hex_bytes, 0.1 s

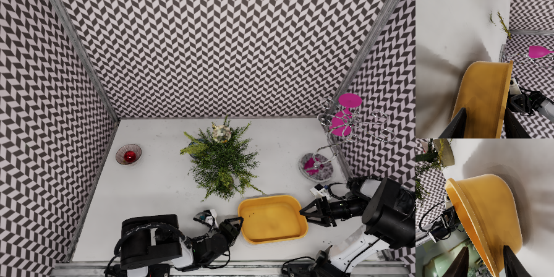R 339 809 274, -86 51 2, 50 84 -23, 38. L 95 831 255, 68 33 66, 21 -94 26, 43. Camera 881, -2 78 62, 100 2 0

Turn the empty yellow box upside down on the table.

80180080580C7FF7F8A608008008008008008008EC
